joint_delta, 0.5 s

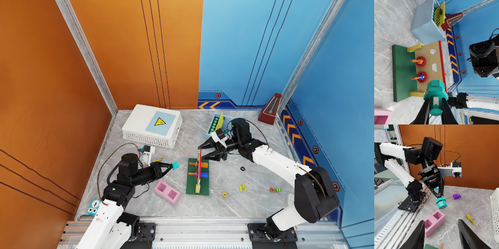R joints 26 90 60 2 -78 -26, 247 -1 273, -26 96 -10, 96 26 -2, 46. L joints -14 40 31 -22 41 -47, 208 142 215, 49 -79 -37, -15 -49 86, 17. Camera -127 61 900, 64 0 -77, 0 -100 0

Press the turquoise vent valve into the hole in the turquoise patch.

R500500500501500500501 L459593519710593580483
